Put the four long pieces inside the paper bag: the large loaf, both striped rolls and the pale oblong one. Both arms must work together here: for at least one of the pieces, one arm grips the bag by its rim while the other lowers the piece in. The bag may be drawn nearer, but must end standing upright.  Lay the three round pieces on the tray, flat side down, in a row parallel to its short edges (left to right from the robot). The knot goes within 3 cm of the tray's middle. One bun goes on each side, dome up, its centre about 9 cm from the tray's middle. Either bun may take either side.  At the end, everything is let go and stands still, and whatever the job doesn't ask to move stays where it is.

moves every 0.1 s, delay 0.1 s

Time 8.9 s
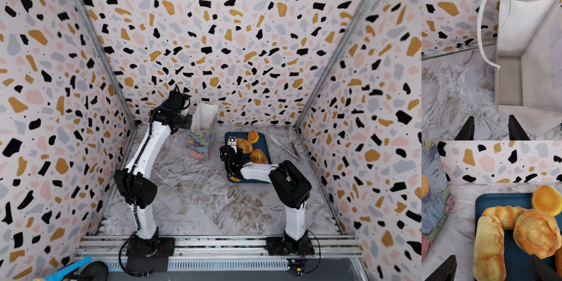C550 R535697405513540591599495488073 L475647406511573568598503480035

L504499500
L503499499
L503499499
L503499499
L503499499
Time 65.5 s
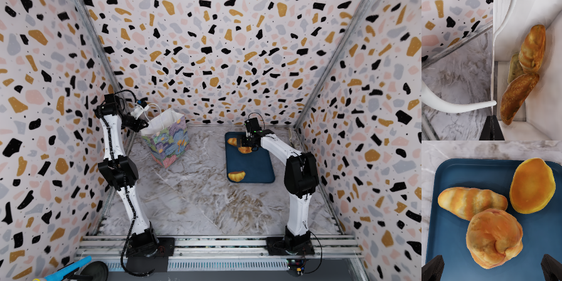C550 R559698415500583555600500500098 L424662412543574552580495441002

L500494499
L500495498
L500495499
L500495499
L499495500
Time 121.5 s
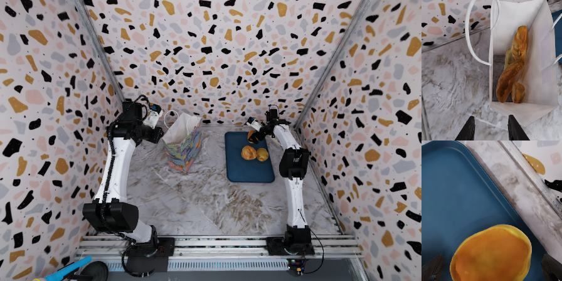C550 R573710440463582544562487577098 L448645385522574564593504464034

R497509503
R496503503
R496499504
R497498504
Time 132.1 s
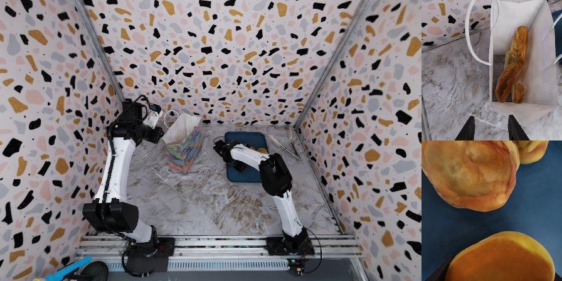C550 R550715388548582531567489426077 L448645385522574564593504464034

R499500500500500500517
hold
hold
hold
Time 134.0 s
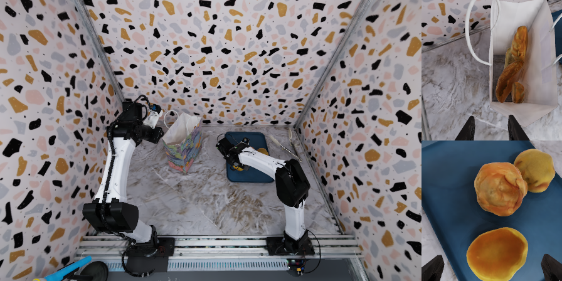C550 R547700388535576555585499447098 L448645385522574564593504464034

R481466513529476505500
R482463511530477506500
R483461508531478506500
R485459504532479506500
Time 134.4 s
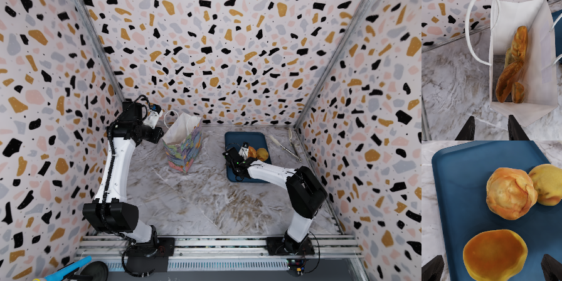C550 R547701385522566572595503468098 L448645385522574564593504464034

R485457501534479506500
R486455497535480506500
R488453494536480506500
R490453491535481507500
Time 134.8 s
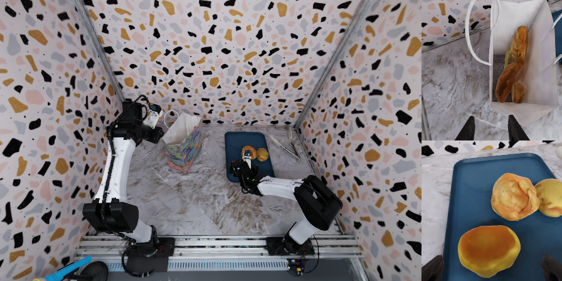C550 R549702380509551586599504487098 L448645385522574564593504464034

R491453489535482507500
R486452495529485509500
R485457498526486510500
R486462499523487510500
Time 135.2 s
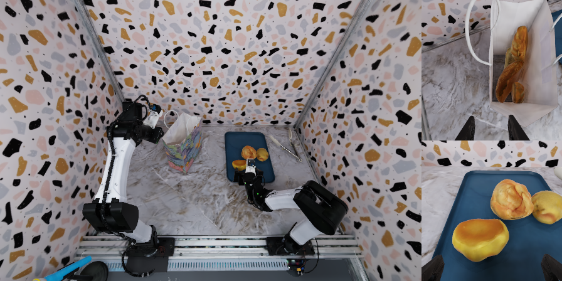C550 R552701375500535594600501500098 L448645385522574564593504464034

R489470498519489508500
R489478501514491506500
R487478506512492507500
R488480507510493507500
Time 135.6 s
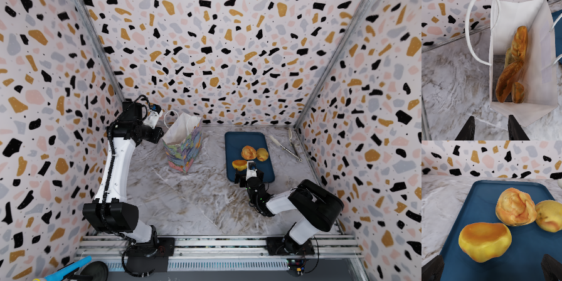C550 R551701373493526596600500507098 L448645385522574564593504464034

R491484506509494506500
R492484506508495506500
R491485505508495506500
R492486505508495506500
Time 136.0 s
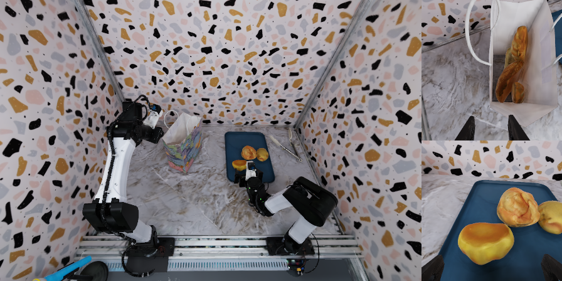C550 R552703374493526596600499508098 L448645385522574564593504464034

R491484505508495506500
R491482504508495507500
R491478504508495507500
R491478504508495507500
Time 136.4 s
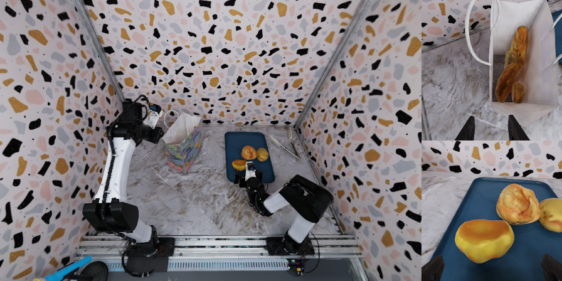C550 R552705375493527596600498508098 L448645385522574564593504464034

R491479503508495507500
R491478503508495507500
R492480503508496506500
R494482502507497505500
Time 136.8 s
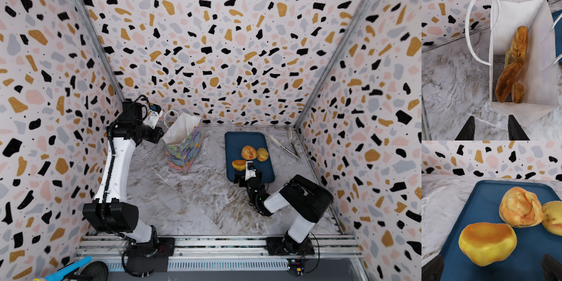C550 R551703375490525596599500510098 L448645385522574564593504464034

R496486502505499504500
R498490501503500503500
R499494501
R500495500
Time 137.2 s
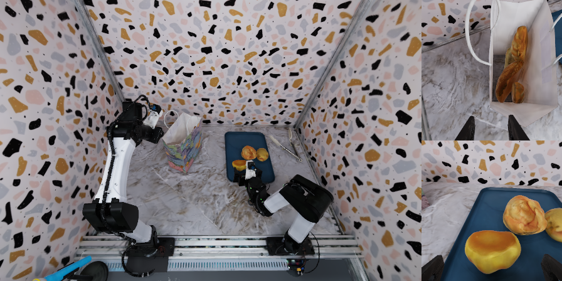C550 R550700376487520597599503512098 L448645385522574564593504464034

R500496500
R500497500
hold
hold
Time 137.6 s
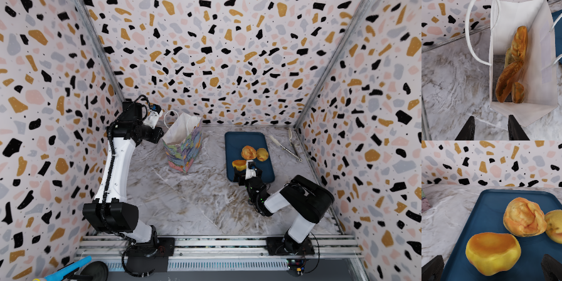C550 R550699376487520597599503512098 L448645385522574564593504464034

hold
R496504509502495499500
R491508518503491498500
R491518524502491497500
R490522525501492497500
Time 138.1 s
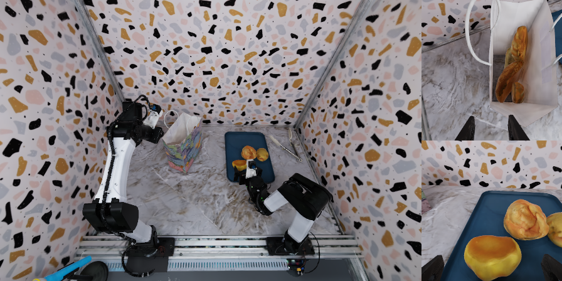C550 R550702380485519597599502515098 L448645385522574564593504464034

R490517520502493498500
R491513517502495499500
R492511514501496499500
R493512512501497499500
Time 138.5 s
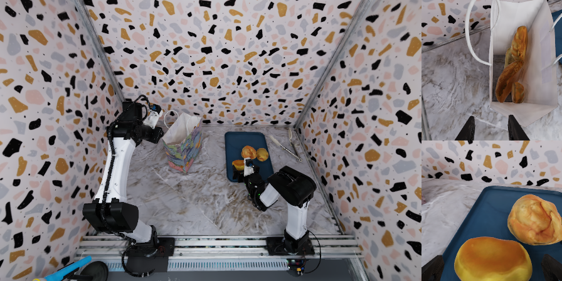C550 R549707384481519596598501519098 L448645385522574564593504464034

R495513510
R496513508
R497511508
R497510509
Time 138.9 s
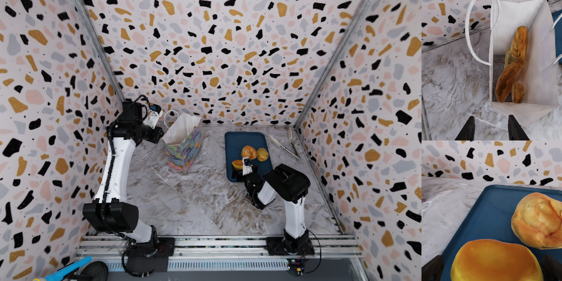C550 R548709387480519596598501520098 L448645385522574564593504464034

R497510508
R497511506
R498511505499499499500
R498510505
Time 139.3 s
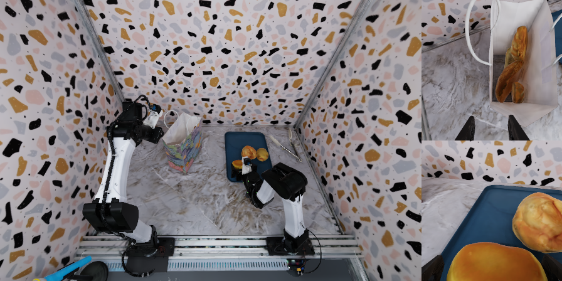C550 R547710388480518596598501520098 L448645385522574564593504464034

R498509504
R499508503
R499508502
R499508502499499499494
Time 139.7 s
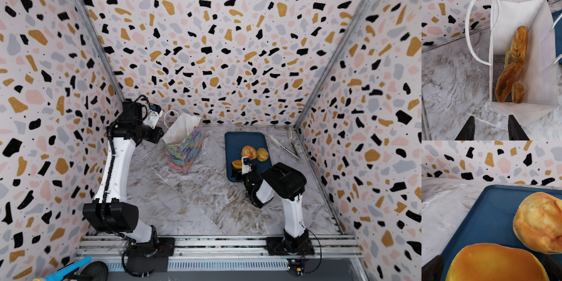C550 R547711389480518596598501520098 L448645385522574564593504464034

R499508502499499499494
R499507502499499499488
R499504501499499499488
R499501501500499499488
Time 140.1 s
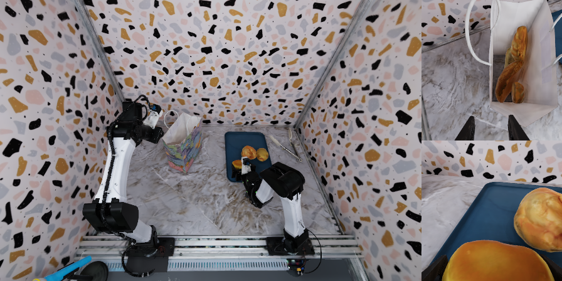C550 R547713389480519596598501520086 L448645385522574564593504464034

R499500500500500499488
R499500500500500500488
R500500500500500500488
R500501500500500500488
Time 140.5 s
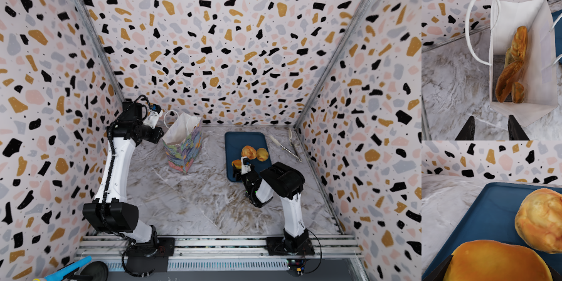C550 R547713390480519596598500521076 L448645385522574564593504464034

R500501500500500500494
R500500500500500500494
R500500500500500500494
R500500500500500500504
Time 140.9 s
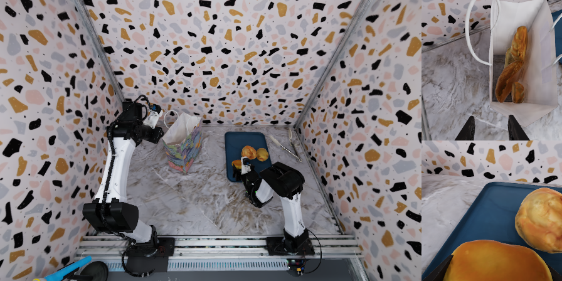C550 R547713390480519596598500521075 L448645385522574564593504464034

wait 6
R501499498495499494500
R501498496490498488500
R494486503490496483500
R488476511491495480500
R482477518492493477500
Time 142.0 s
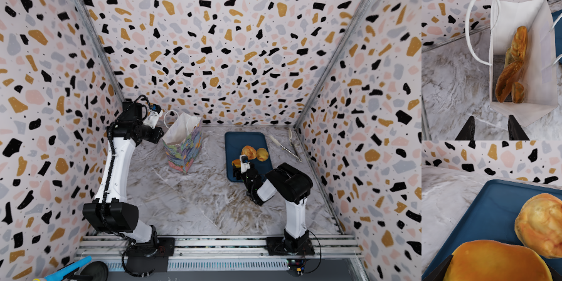C550 R546709391480525595597493523075 L448645385522574564593504464034

R481487519491492474500
R483500515489491471500
R485505513488491470500
R486504511488491470500
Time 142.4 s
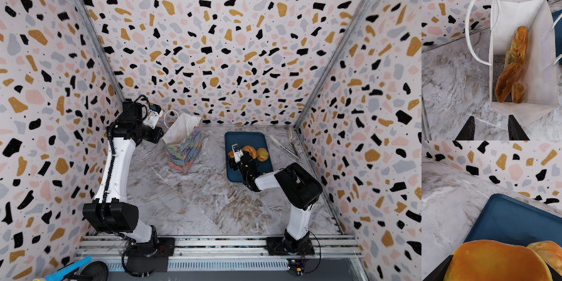C550 R540701400480533592592473529075 L448645385522574564593504464034

R486503511488491471500
R487506509488491470500
R489511506487491470500
R493518503486491469500
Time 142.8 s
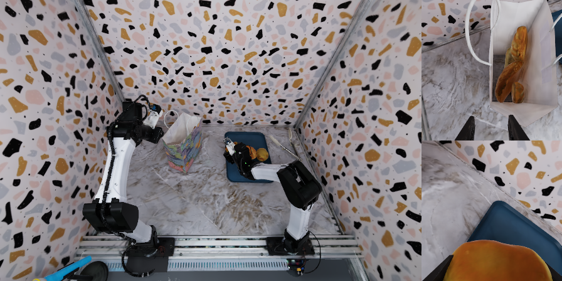C550 R534697407482542589580454538075 L448645385522574564593504464034

R496519502486492469500
R499517501486492469500
R500514501486492469500
R502513498487491469500
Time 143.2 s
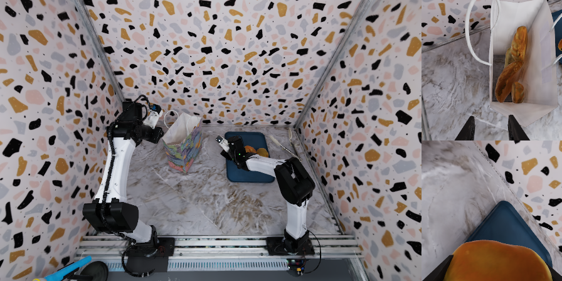C550 R531698411486554583562440550075 L448645385522574564593504464034

R504514497486491469500
R506515494486491469500
R507515493486491469500
R509515491486491469500
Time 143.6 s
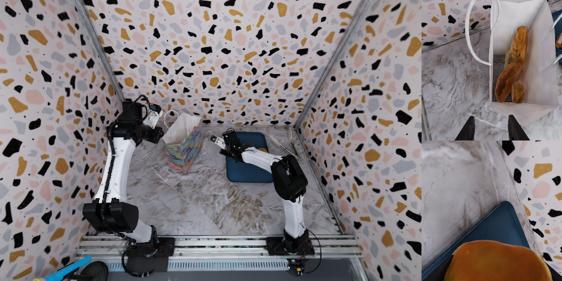C550 R529699414493564577541432560075 L448645385522574564593504464034

R510515490485491469500
R512514489485491470500
R514513487485491469500
R517513485484490469500
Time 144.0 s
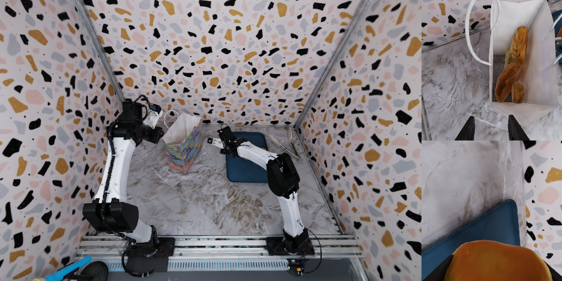C550 R529701416502571570519431570075 L448645385522574564593504464034

R517513485484490469500
R518513484484490469500
R520513483484490469500
R521512481483490470500
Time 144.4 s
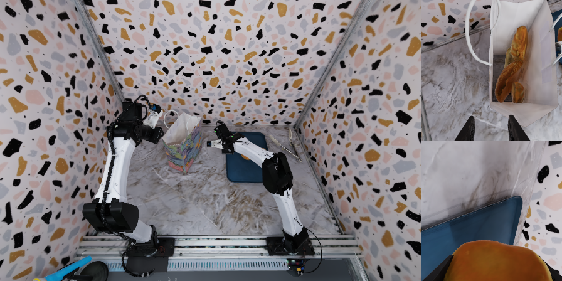C550 R531702416512576564496436577075 L448645385522574564593504464034

R521511481483490470500
R521510481484491472500
R521510481484491472500
R521510480485492473500
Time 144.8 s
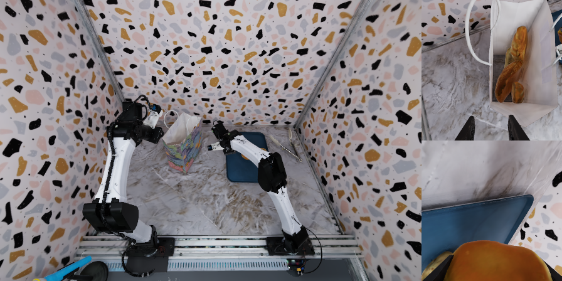C550 R534704415523579557476448582075 L448645385522574564593504464034

R521509481485492474500
R521509481486493476500
R521508482487493477500
R520508484488494478500
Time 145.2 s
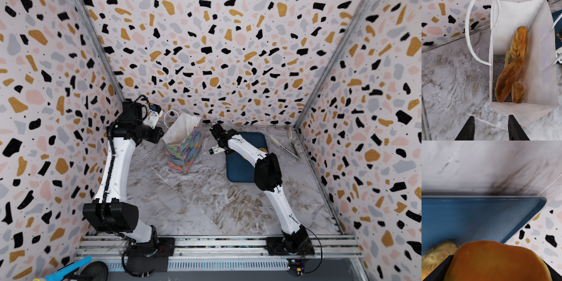C550 R536706415531579553463459583075 L448645385522574564593504464034

R518508485489494480500
R515510488490495482500
R514512489491496484500
R514513489493497486500
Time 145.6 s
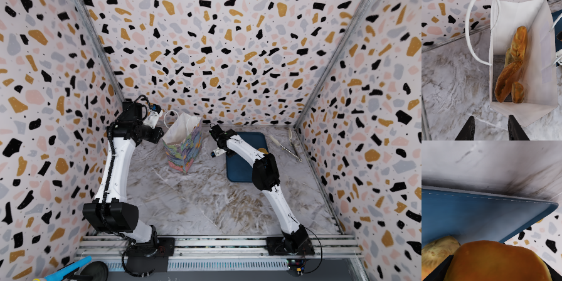C550 R538708414537578550455468583075 L448645385522574564593504464034

R514513488493498488500
R514512488494499489500
R513510488494499490500
R514513488494500490500
